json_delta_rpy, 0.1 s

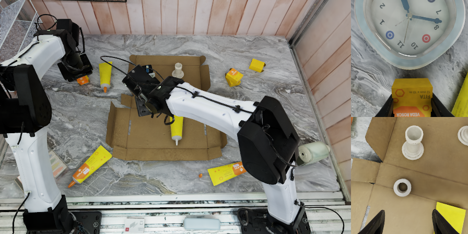R 366 62 74, 48 14 -87, 25 -97 -2, 64. L 515 345 29, 23 14 -96, 49 -87 -1, 42. Camera -5 8 702, 45 -3 -89, -2 -100 3

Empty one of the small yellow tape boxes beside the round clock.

{"right": {"position": {"x": 2.0, "y": 3.2, "z": -2.6}, "grip": 0.70}, "left": {"position": {"x": -0.5, "y": 0.1, "z": -0.5}, "grip": 0.44}}
